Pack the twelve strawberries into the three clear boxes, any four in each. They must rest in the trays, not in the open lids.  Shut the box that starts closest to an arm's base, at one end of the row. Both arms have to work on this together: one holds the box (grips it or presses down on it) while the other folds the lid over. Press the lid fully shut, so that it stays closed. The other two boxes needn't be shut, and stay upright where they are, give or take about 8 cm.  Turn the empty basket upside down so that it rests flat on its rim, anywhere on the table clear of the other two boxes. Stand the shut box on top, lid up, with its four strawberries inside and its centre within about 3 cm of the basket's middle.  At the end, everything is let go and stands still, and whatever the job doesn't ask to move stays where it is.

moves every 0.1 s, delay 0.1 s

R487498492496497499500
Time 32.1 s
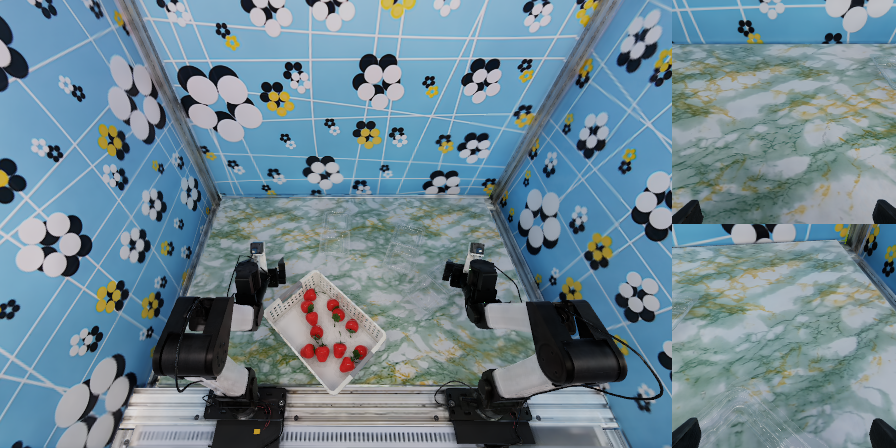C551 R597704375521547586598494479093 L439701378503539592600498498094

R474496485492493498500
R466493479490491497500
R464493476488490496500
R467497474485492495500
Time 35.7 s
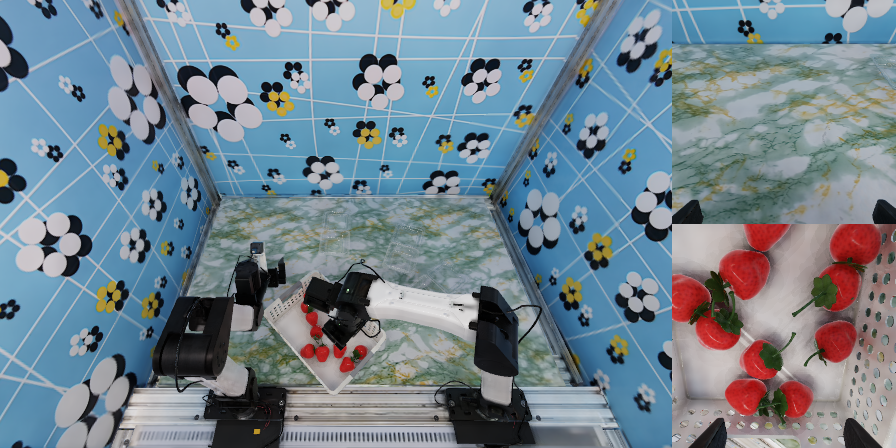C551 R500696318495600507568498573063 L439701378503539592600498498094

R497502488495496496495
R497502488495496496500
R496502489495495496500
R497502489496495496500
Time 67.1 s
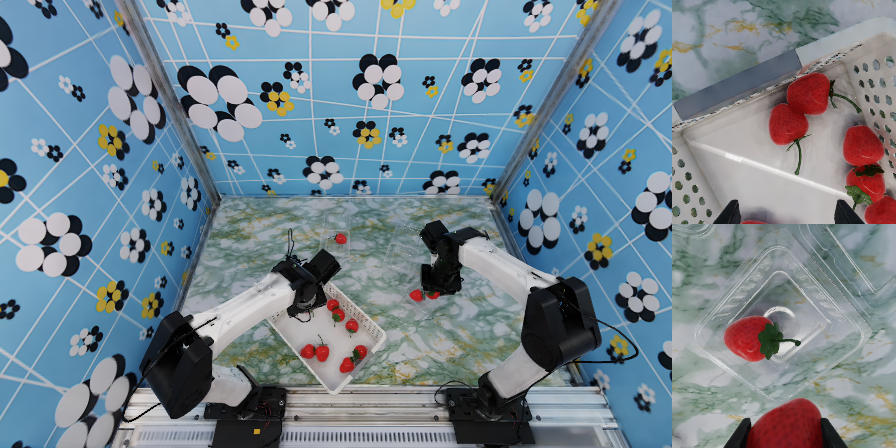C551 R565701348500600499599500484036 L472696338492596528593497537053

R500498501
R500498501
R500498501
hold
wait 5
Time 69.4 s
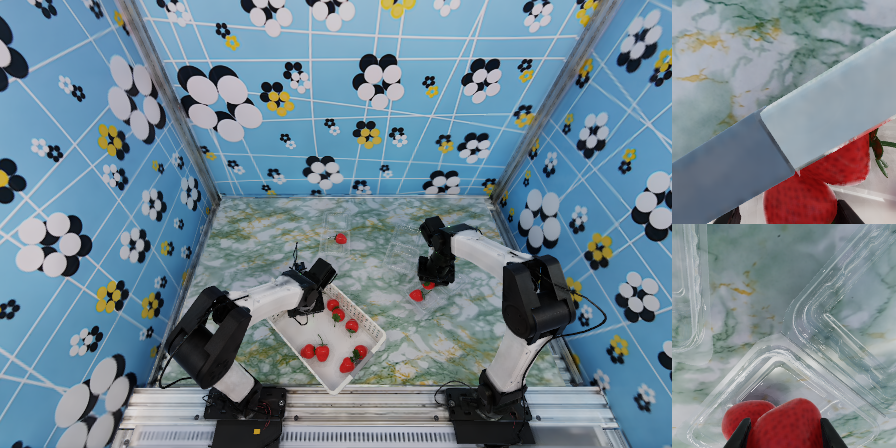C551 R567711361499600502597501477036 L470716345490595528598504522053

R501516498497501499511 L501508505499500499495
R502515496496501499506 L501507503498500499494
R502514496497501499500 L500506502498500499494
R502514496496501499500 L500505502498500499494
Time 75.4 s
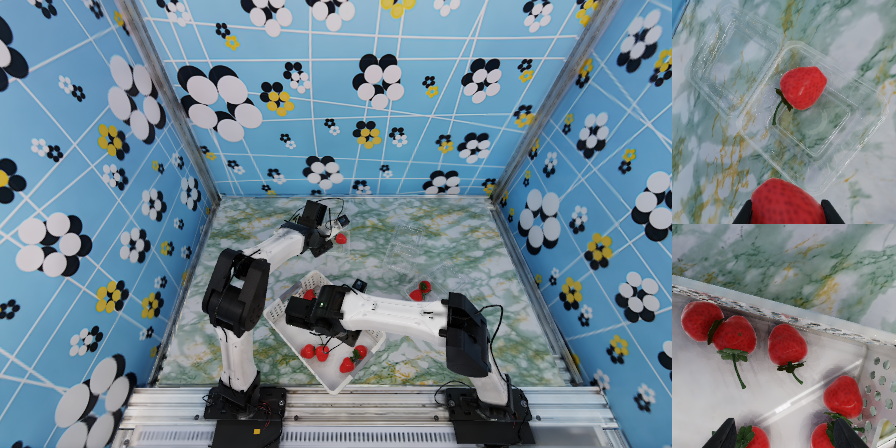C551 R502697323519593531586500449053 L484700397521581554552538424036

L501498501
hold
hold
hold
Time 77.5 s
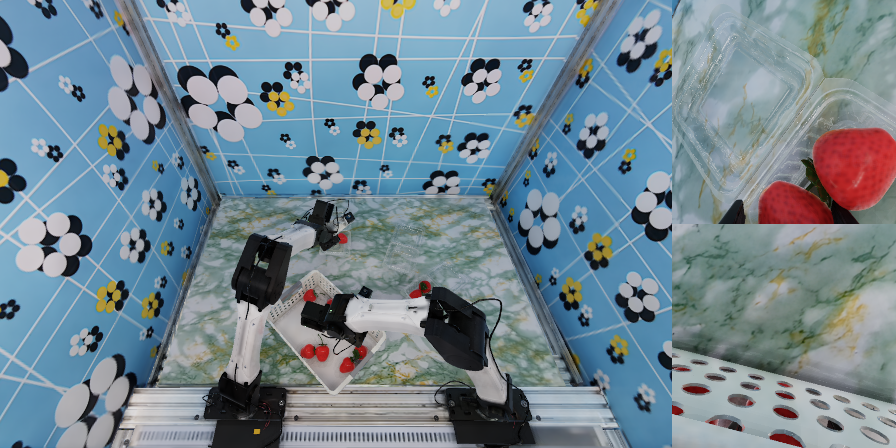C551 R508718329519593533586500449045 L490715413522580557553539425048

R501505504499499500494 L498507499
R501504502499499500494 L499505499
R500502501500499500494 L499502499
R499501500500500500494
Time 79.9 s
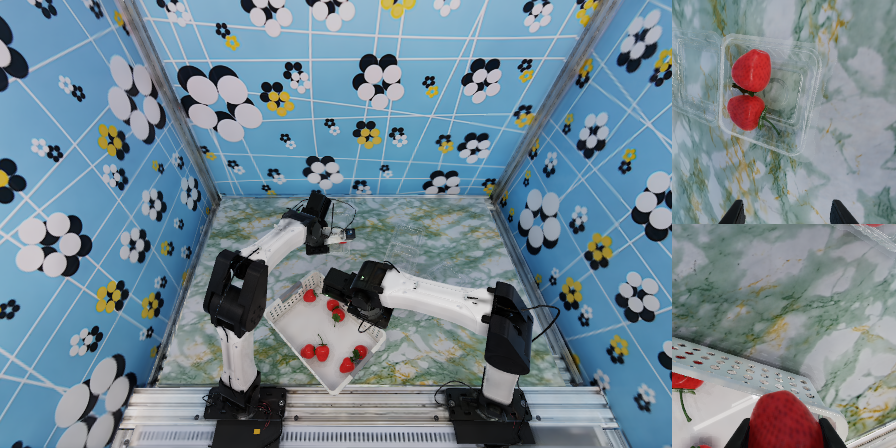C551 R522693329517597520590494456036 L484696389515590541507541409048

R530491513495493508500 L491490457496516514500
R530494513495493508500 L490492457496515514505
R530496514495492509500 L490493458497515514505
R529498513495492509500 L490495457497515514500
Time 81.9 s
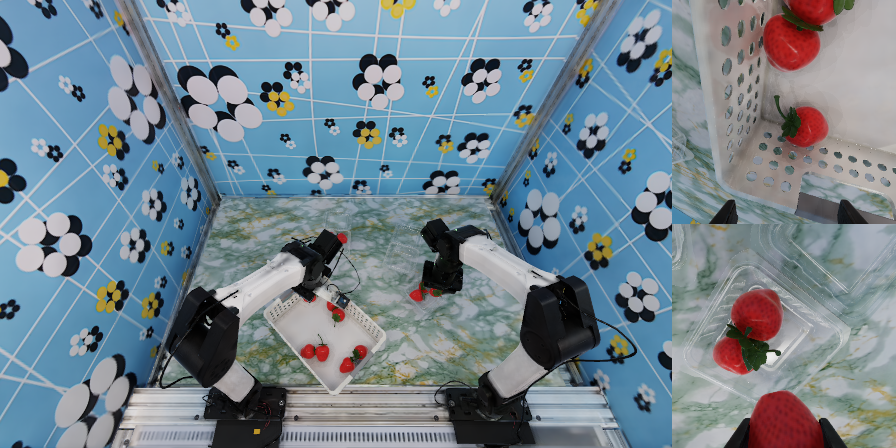C551 R568700349504600500596496471036 L478697352495596529444521420056

R500499504500498505500 L492498484499504505500
R497497504501498505500 L492497486499503505500
R495497503501499504500 L493497487499502504500
R494496502501499504500 L493497489499502504500
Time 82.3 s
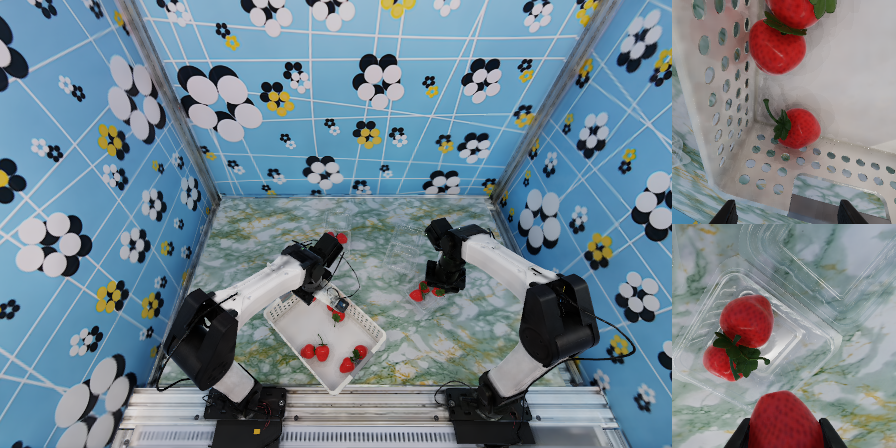C551 R570701350504600499596496472036 L477697350494596529441520421056

R494496502501500504500 L493497489499502504500
R494495502502500504500 L493497489499501504500
R494495502502500504500 L493497489499501503500
R494495502502500504500 L494497490499501503500
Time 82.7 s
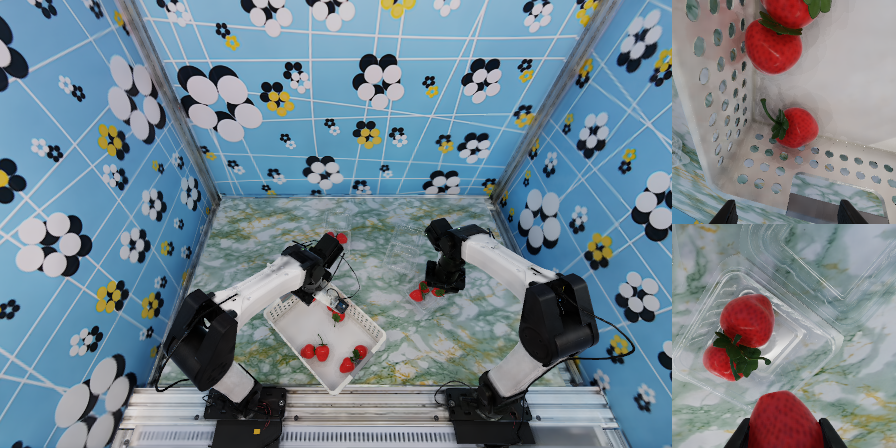C551 R570701350503600498596496472036 L477697349493596529441519422056

R496495502502500503500 L495498494
R497495502 L498499497
R498495502
R499496502
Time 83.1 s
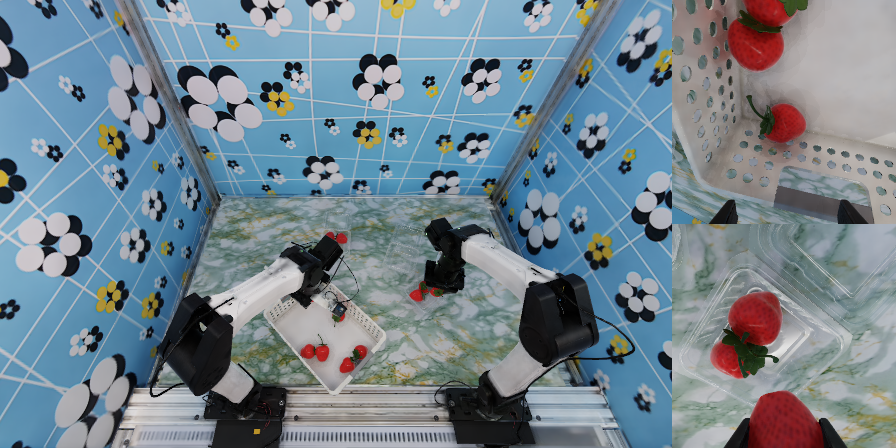C551 R569701350501600498596499472036 L475696347491596528440517422056

R500496502
R500497502
R500498501
hold
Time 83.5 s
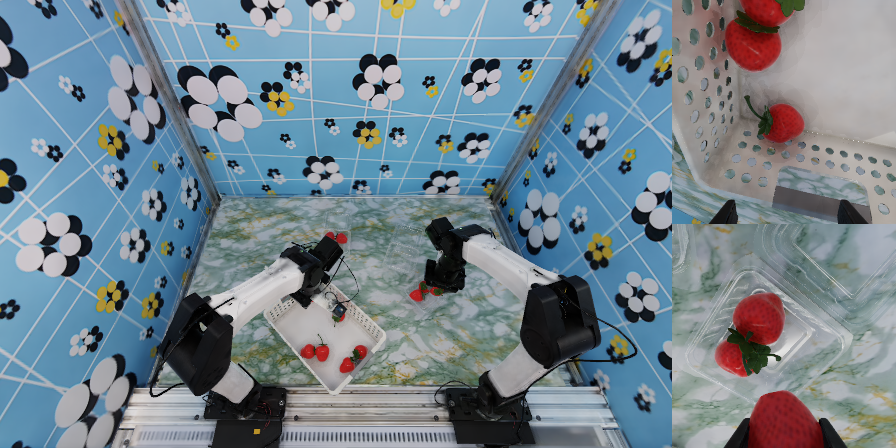C551 R568700350500600500596500472036 L475696347491596528439517422056

hold
R503508503500496500500 L500515504
R505516505500493500500 L500529508500501500500
R507522506500490500500 L499539510
R508531504498488499500 L500544514
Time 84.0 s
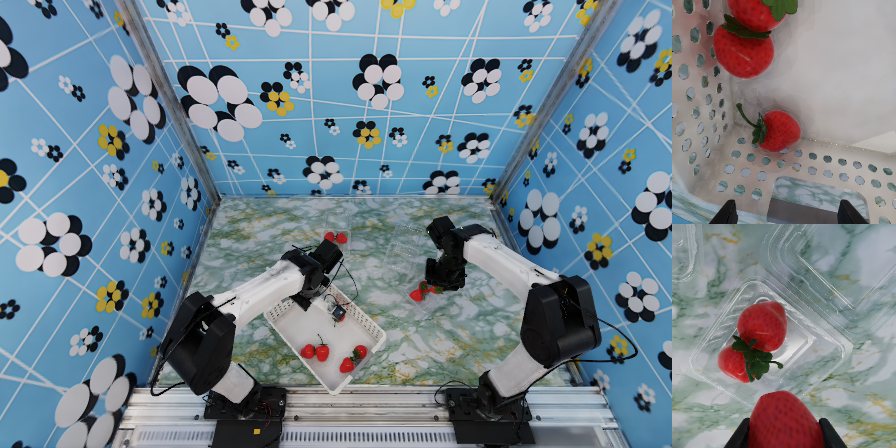C551 R569701352499600502597501475036 L475701347490596527439515423056

R509538503497487499500 L500544519
R507533501496490499500 L501531518503500498500
R505529500497492499500 L501524517503500497500
R503524500498494499500 L501520516503500497500
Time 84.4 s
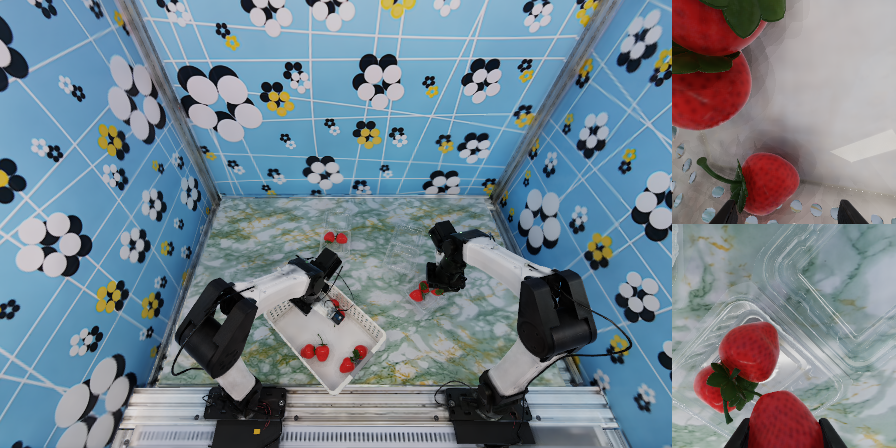C551 R571708354500600502599501485036 L474713349489596526438514423056

R502524498497495499500 L499520513
R503525495496497499500 L499520509
R503521494496499499514 L500513506500500499495
R503517493496500499511 L500508505500500499495
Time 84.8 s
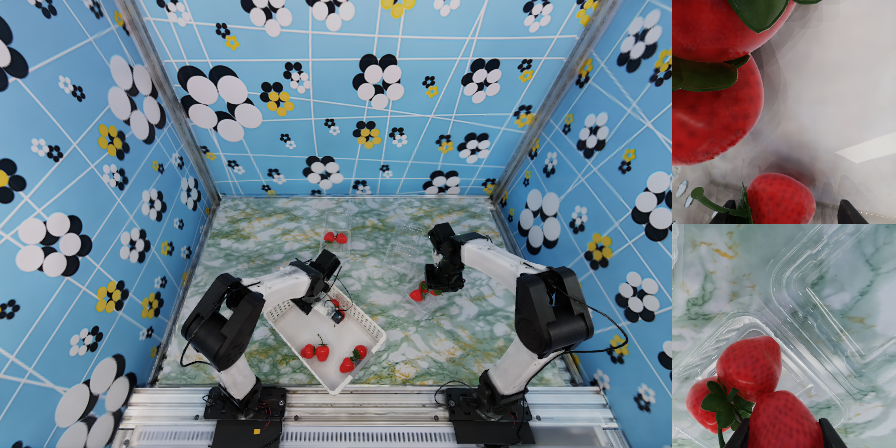C551 R571711355499600504599501490038 L474717352490595528438516424056

R502514493495500499506 L499506504500500499494
R502514493495500499500 L498506502499499499494
R502514492495500499500 L497507501499499500494
R502513492495500499500 L497507501498499500494
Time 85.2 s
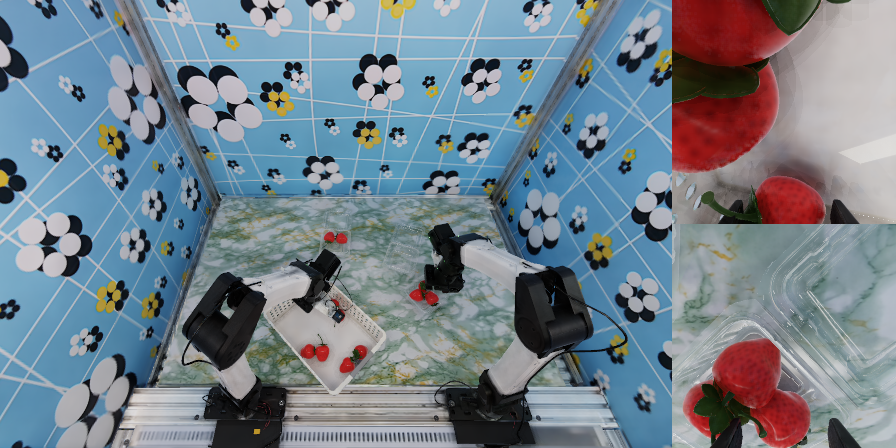C551 R571712355499600504599501490047 L475718353491595530437518424047

R502511492496500499500 L497506501498499500494
R502507495497500499500 L499504500499500499494
R501503498 L501501500500500499494
L501500500500500499494
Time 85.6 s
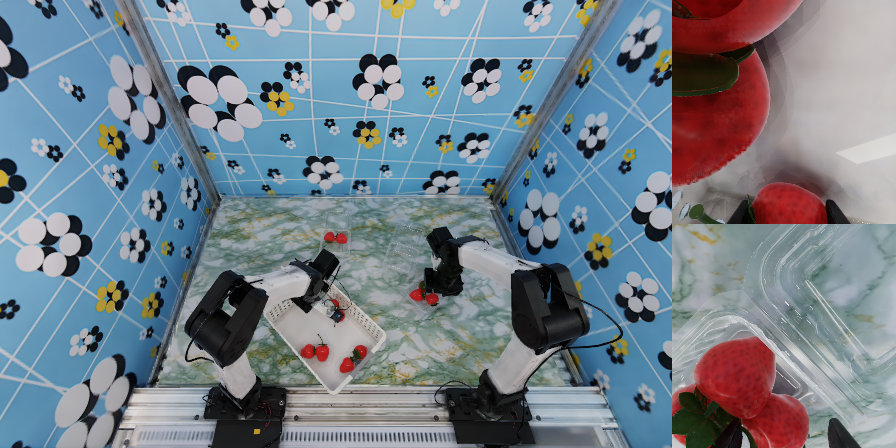C551 R572714354500600501599500490047 L474719353490595528438516423041

L501500500500500499494
L501500500500500499494
L501500500500500500495
L501500499500500500507
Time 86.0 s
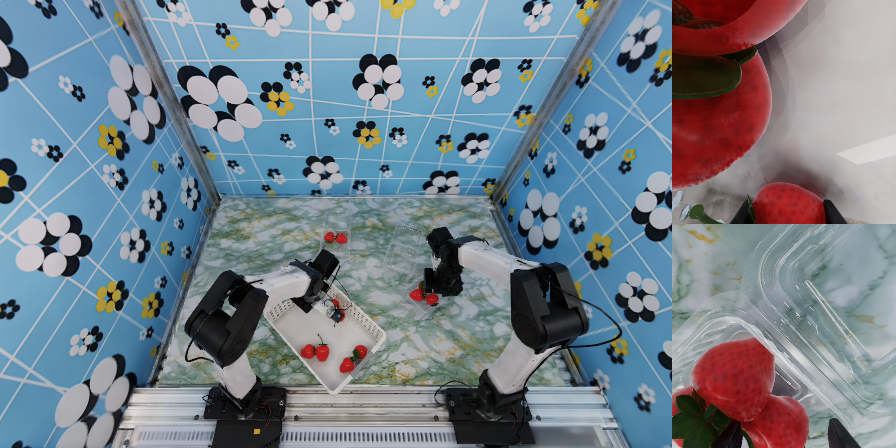C551 R572715354500600500599500490047 L474719353491595528438517423038

R497484498500499501500 L502480493499499499500
R494467497501498501500 L504460487499498499500
R484461492502494502500 L506446484500494496500
R475458488505491503500 L508439486502490494500
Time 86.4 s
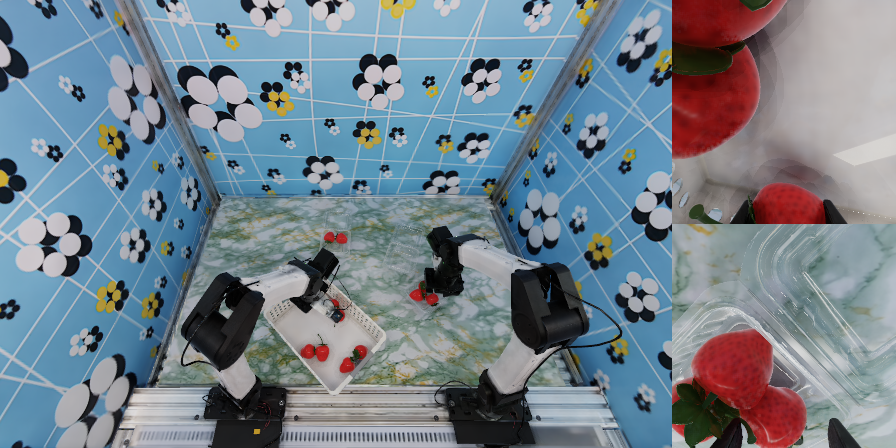C551 R572712353500600499600499490047 L474715351491596527439516423038

R475468485504490503500 L505454487501490495500
R471476482503489504500 L501463485498487495500
R468481481504488505500 L501466484498485494500
R468482482504488505500 L502466487499485493500
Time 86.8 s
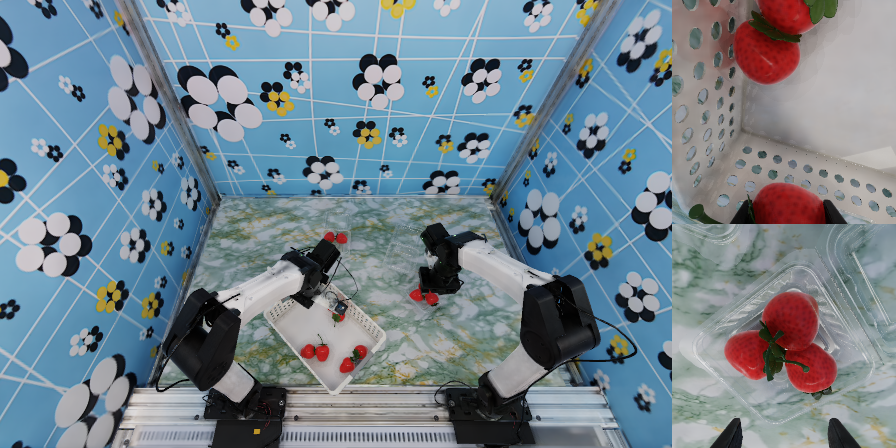C551 R564704349498600502600502501047 L476702349495596528448521417038

R466482479505488505500 L506465495501484491500
R465483478505488505500 L507468502501483490500
R469486479504489505500 L507474505501484491500
R467485480505489506500 L508480514501483491500
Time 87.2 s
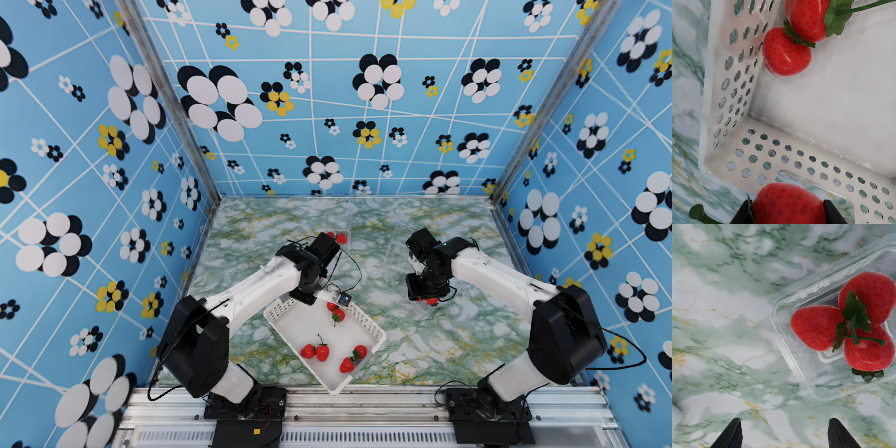C551 R554701344494600506599505515047 L477695347497596526460523411038

R466484480505490506500 L508487523501482491500
R468485481504491505500 L507491526501483492500
R466485481505490506500 L509493530501483491500
R464484482506490507500 L511492534502483489500
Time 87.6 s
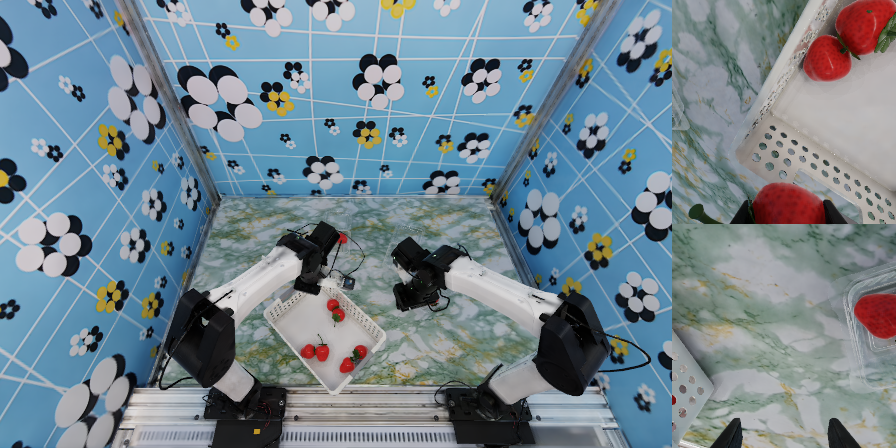C551 R543698337490599507595508531047 L479691353501597526478525406038

R465482485506491508500 L512491534503484490500
R463482485507490508500 L512491536503483489500
R460483485507490509500 L514491537503482489500
R461483487507491509500 L512491535503484490500
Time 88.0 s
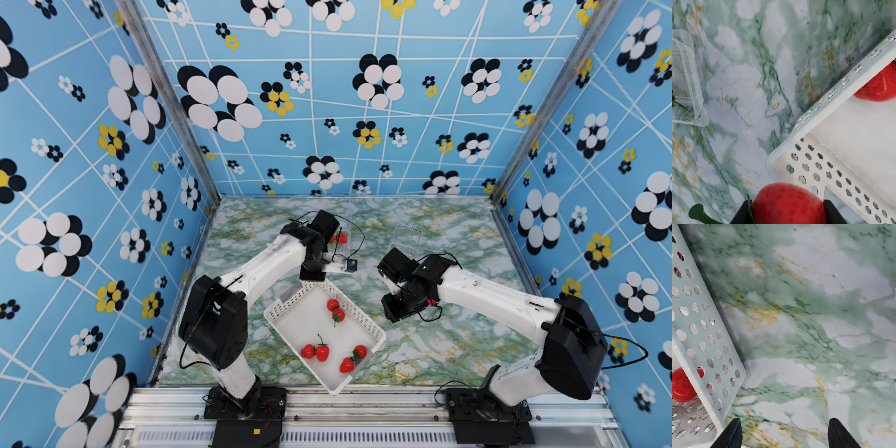C551 R535697331487599507590509542047 L481691361505597526492526404038

R459484487508491510505 L513491536504483490500
R457486487508490510505 L513491536504482489500
R459487488507491509500 L512491534504484490500
R457488488507490509500 L511494536503483489500
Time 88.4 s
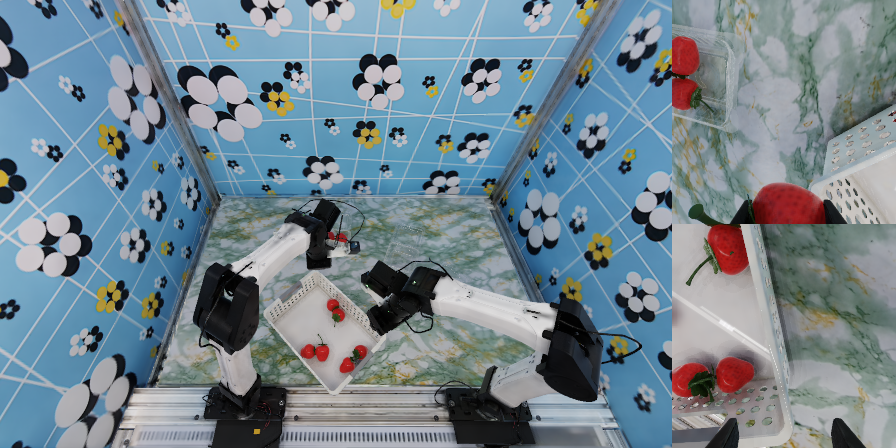C551 R523695323479597509582512556051 L485691372509596528511527404038

R456490488507490509500 L511498537503482489500
R459491489507491508500 L511499534503483490500
R458493488507490508506 L511503534504483489500
R458493489507490508506 L512504533504483489500
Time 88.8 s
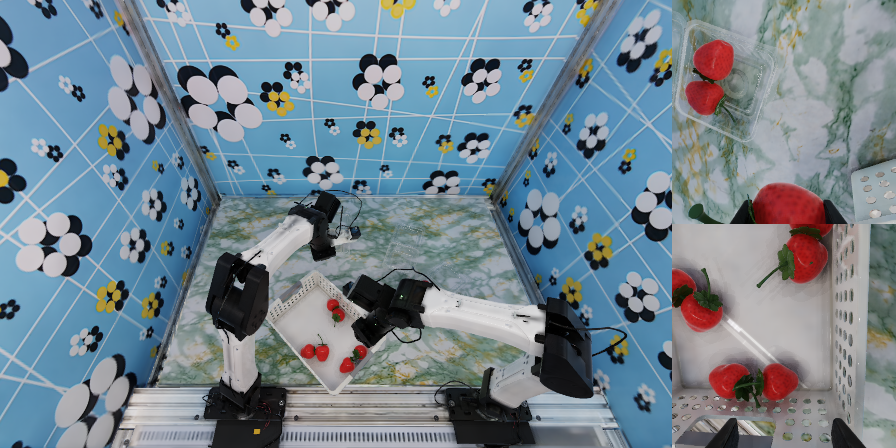C551 R513695318474596509574514566051 L487693380512595529526525407038

R459494489507490509500 L511504534504484489500
R468492494506493508500 L509499528504488492500
R472492496506494507500 L508497525505489493500
R474492497505495507500 L508495523505490493500
